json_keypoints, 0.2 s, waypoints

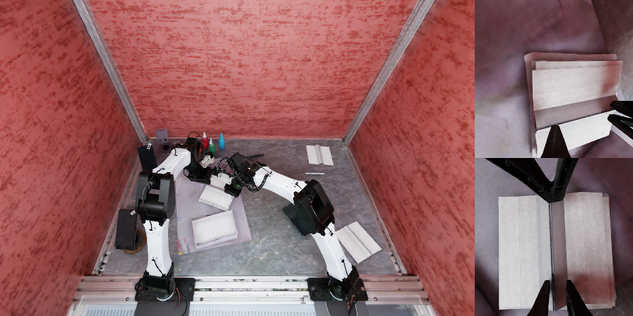R 382 94 52, 18 45 -87, 92 -40 -1, 14. L 417 183 59, 4 -38 -92, -35 -87 34, 0. Camera -118 62 891, 63 -1 -77, 0 -100 1
{"right": {"points": [359.7, 39.6, 156.3, 366.3, 100.4, 51.7, 397.4, 87.0, 51.4]}, "left": {"points": [412.4, 228.5, 170.3, 413.7, 174.0, 62.9, 420.7, 191.4, 56.0]}}

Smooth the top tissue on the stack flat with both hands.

{"right": {"points": [359.6, 39.6, 156.3, 370.0, 98.8, 51.6, 393.5, 88.8, 51.4]}, "left": {"points": [411.4, 229.6, 165.4, 412.6, 175.1, 58.1, 419.6, 192.5, 51.2]}}
